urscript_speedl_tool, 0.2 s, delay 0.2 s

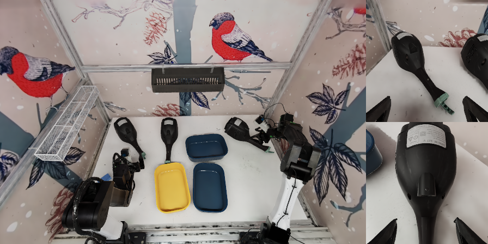R 438 804 627, -56 68 48, 63 -3 77, 73. L -277 777 462, -10 21 97, 99 1 10, 91. Camera 896, 0 74 67, 100 0 0

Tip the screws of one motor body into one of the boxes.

speedl(in_tool([0.000, -0.003, -0.001, -0.01, 0.01, 0.01]), a=5) # right
rq_move(52) # right
speedl(in_tool([0.000, 0.000, 0.000, 0.00, 0.00, 0.00]), a=5) # left
rq_move(0) # left
